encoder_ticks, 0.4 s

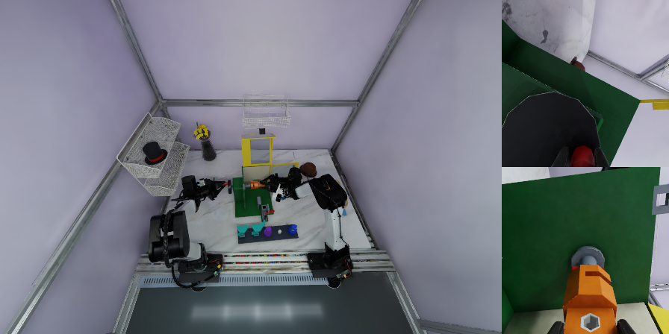R joints 20 127 59 67 -74 -85, 362 4 125, -7 100 -1, 10 1 99, 32. L joints 10 83 34 16 59 -84, 348 216 153, 57 -78 -27, 47 4 88, 16. Camera -126 80 892, 62 -2 -78, -2 -100 1
2279,3488,2719,2808,1205,1077,32,2158,2989,2437,2227,2719,1088,16

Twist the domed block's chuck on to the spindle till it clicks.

2291,3489,2725,2807,1215,1078,0,2158,2989,2437,2227,2719,1088,1
